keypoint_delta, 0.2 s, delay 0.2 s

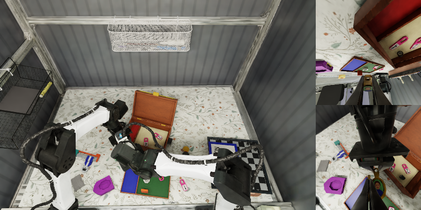R -139 736 344, -41 68 61, 82 -1 57, 5. L -141 795 392, 38 88 -29, 79 -15 59, 19. Camera 882, 0 77 63, 100 0 0

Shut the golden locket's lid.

R539506521467483485459498474 L500500500485503489515497511
